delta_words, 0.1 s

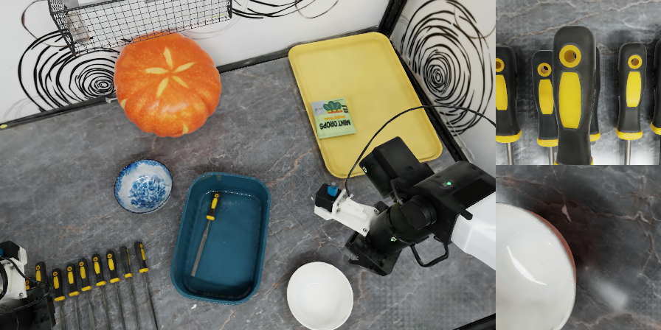R 177 633 134, -29 95 -11, 58 26 77, 26. L -362 690 57, -9 96 28, 95 0 30, 5. Camera 754, 0 90 43, 100 0 0

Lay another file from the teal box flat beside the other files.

R right 0 open 1 L left 36 down 5 near 13 tipaway 2 tipleft 1 close 5
